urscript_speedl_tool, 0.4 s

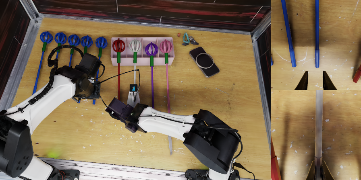R 10 830 274, 3 86 52, 100 -3 -2, 11. L -169 771 323, -1 97 23, 100 2 -5, 26. Camera 846, 2 92 40, 100 -2 0

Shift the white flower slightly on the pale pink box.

speedl(in_tool([-0.007, 0.003, 0.007, -0.01, -0.01, 0.01]), a=5) # right
rq_move(230) # right
speedl(in_tool([0.002, 0.001, -0.003, 0.00, 0.01, 0.00]), a=5) # left
rq_move(181) # left
